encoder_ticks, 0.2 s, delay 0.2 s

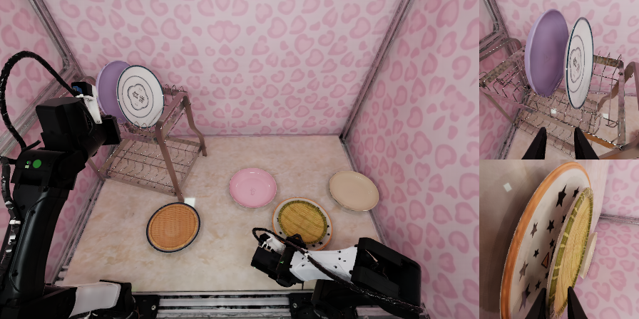R joints 62 73 19 -35 60 -3, 196 -252 46, 77 -41 -50, 46 -20 87, 18. L joints -7 74 102 -49 -13 -5, 365 296 449, 93 11 -36, 11 -99 0, 30. Camera -130 -52 873, 64 0 -77, -1 -100 -1
2751,2881,2267,1645,2735,2019,18,1964,2891,3210,1491,1904,1997,30

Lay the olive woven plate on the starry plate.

2777,2885,2293,1539,2730,2118,26,1964,2891,3210,1491,1904,1997,30
